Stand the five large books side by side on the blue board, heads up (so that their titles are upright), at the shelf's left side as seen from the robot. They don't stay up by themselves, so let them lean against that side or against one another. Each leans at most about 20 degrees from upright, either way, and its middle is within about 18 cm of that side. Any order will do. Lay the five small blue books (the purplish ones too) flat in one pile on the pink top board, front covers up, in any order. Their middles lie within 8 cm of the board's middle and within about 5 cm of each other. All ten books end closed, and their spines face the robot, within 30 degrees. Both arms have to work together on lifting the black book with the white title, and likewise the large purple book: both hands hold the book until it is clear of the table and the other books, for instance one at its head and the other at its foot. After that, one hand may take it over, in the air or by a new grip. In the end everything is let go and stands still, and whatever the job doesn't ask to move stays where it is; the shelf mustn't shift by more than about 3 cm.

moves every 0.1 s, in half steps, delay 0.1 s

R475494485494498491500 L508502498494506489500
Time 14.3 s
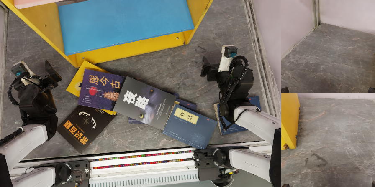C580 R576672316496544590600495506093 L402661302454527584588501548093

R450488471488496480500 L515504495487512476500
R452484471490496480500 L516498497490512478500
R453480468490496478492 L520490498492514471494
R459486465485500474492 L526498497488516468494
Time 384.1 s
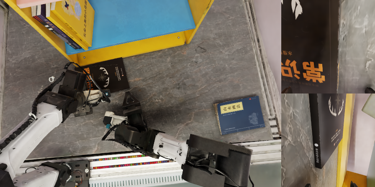C580 R489680279473537589491407536045 L443687279496597525520526405086

L488492551509498504500
L490490553509498504500
L491492551509500504500
L492494544507500505500
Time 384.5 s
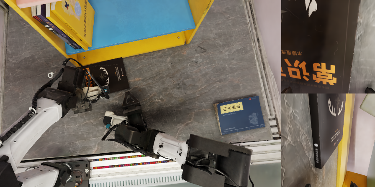C580 R489680279473537589491407536045 L442687282495596526520526406086

L492496542507500505500
L492496542507498503500
L490496543507498503500
L490494543507498503500
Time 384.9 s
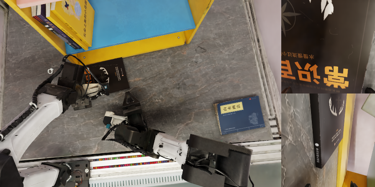C580 R489680278473537589490407536045 L442687286495596526520527406086

L491494538507500505500
L494494532507500505500
L494496530507500505500
L494496530507498503500
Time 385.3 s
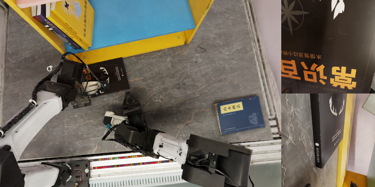C580 R489680278474537589490407536045 L441687287495596526520526406086

L496496529507498503500
L494494530509498502500
L495494527509498502500
L496494523509500502500
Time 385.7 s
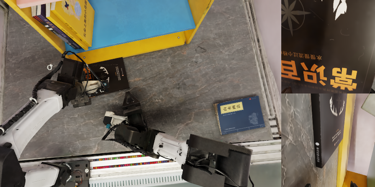C580 R489680278474537589490407536045 L441687288495596526520526406086

L498494521509500502500
L498494519509500502500
L498494519509500502500
L498494519509500502500
L498494519509500502500
L498494519509500502500
L498494519509498502500
L497494517509498502500
L498494519509498502500
L497494517509498502500
L497494517509498502500
L496490523509498502500
L496488529509498502500
L496484529509498502500
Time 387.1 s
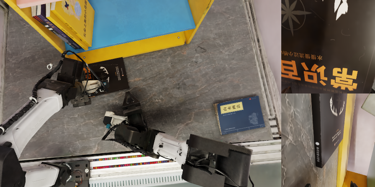C580 R489680278474537589490407536045 L441687288494597525520525405086

L496480529509498502500
L495476527511498502500
L495474527513498502500
L495470527513498502500
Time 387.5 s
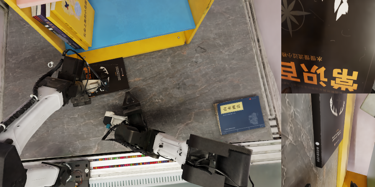C580 R489680278474537589490407536045 L441687288494597523519524405086

L496466529513498502500
L496464529512498500500
L496462529514498499500
L496462529514498499500
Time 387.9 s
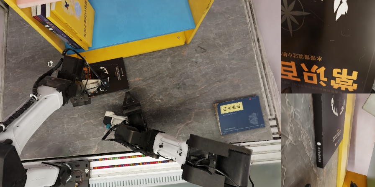C580 R489680278474537589490407536045 L441687288494597522519523405086

L496460529514498499500
L497458527514498499500
L496458523514498499500
L496460523516496499500
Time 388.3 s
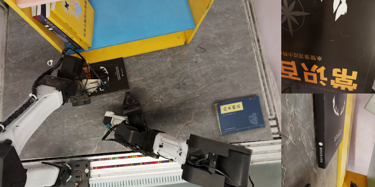C580 R489680278474537589490407536045 L441686288494597522518523404086

L496460523516496499500
L496460523516496499500
L496460523516496499500
L496460523516496499500
L496460523516496499500
L496464523514498499500
L496474523512498500500
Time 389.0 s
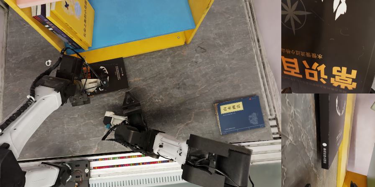C580 R489680278473538589490407536045 L441683288494597524519525405086

L498484521510498500500
L498488521510498500500
L498488521510498500500
L498488521510498500500
L498488521510498500500
L498488521510498500500
L498488521510498500500
L498488521510498500500
L498488521510498500500
L498488521510498500500
L498488521510498500500
R486508513 L498488521510498500500
R472516526 L498488521510498500500
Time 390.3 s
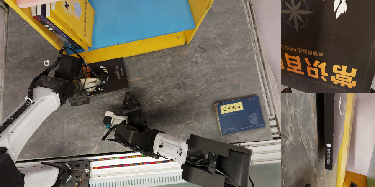C580 R488680279473537589491407536045 L441683288494597524519525405087

R466522533 L498488521510498500500
R470524534 L498488521510498500500
R482518532 L498488521510498500500
R486508531 L498488521510498500500
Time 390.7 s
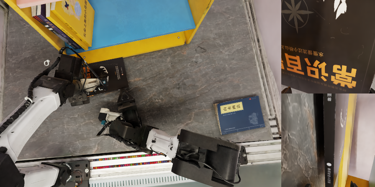C580 R483682282473538589491407537045 L441683288494597524519525405087

R491506526 L498488521510498500500
R492508524 L498488521510498500500
R494508524 L498488521510498500500
R495508525 L498488521510498500500
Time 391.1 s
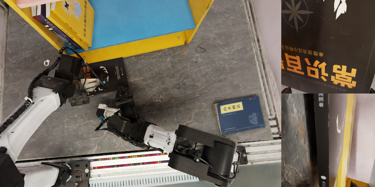C580 R482682286473538589491407537045 L441683288494597524519525405087

R497506525 L498488521510498500500
R496506521 L498488521510498500500
R497506515 L498488521510498500500
R498506511 L498488521510498500500
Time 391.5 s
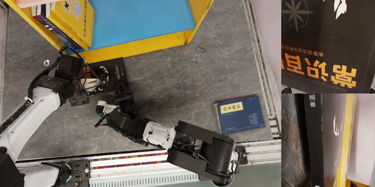C580 R481682289473538589491407537045 L441683288494597524519525405087

R500506508 L502494502510498500500
R502506508 L507500482510498500500
R502506508 L508500478508498500500
R502506508 L507504474
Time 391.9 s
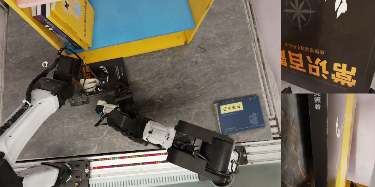C580 R481682289473538588491407537045 L441680288494595530520530407087

R501506506 L508506470
R500502502 L510504467
R496498513 L507492464492500500500
R493496526 L504484458490502500500
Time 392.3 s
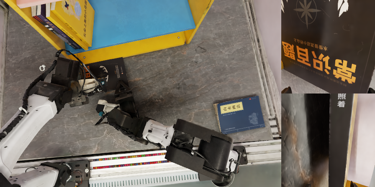C580 R481683290473538589490407537045 L441677288493594533520534408087

R494502522500500502488 L486474448487502498500
R498512509500500500488 L467468435484502499500
R499514496500498498493 L469488426476504501500
R501510494500500500484 L465516405463508499500
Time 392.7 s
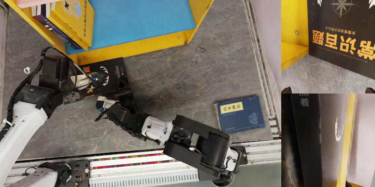C580 R481684294474538589490408537034 L437665292492589546523546414087

R501502494502500502484 L467542392453512499500
R501502494503500504491 L464548387451510497500
R501504494 L479548390452514493500
R503504493 L500556394451516491500
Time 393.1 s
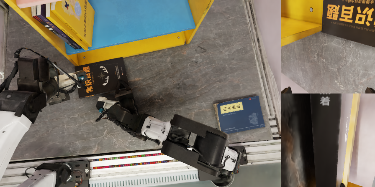C580 R480685293474538589490407537020 L425658290486587548524550417087

R503506493 L518566403451516489500
R503506493 L529570409453514487500
R503502493500500500493 L534572412453514487500
R503498493500500500493 L534570414455512486500
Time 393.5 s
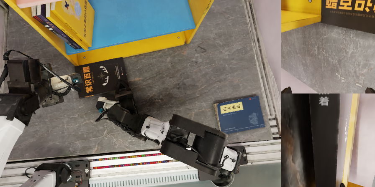C580 R480685293474537589491407536020 L423657288486587547522549416087

R503492493500498500491 L532570414455510486500
R504490491 L532570414455510486500
R504490491 L531566417457510486500
R504490487493496497485 L525556428461508489500
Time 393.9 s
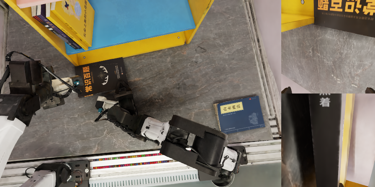C580 R480683294474535590492406534017 L424660286488590543521544413087

R506488487493496497485 L518538444470506494500
R506488487493496497487 L510526459477504496500
R508500486491496496488 L504518469482502500500
R508504486491498496489 L500512478488500500500
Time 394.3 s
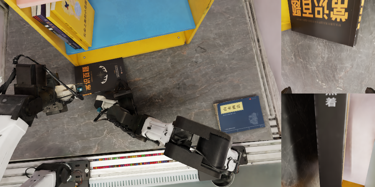C580 R480680294474533591493406533013 L427665280493594533520534408087

R509502486491498496489 L497506486492500502500
R508502486491498496490 L499502494
R508504486491496496490
R508504486491496496490
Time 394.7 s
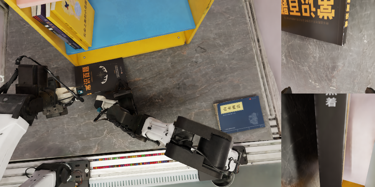C580 R480680294474534590493406533013 L427666277493596528520529406087

R508504486493496495490 L497498505
R508504488493498495490 L497498505
R508506488493498495490 L497498505
R506508491495498497490 L497498505
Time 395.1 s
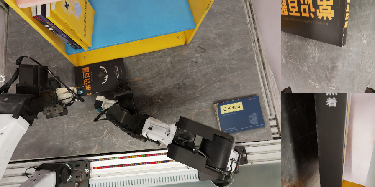C580 R480679293474536590492407535013 L427666277493596528520529406087

R506510491 L499496504
R505512493 L499496504
R505512495 L499496504
R503512495 L499496504
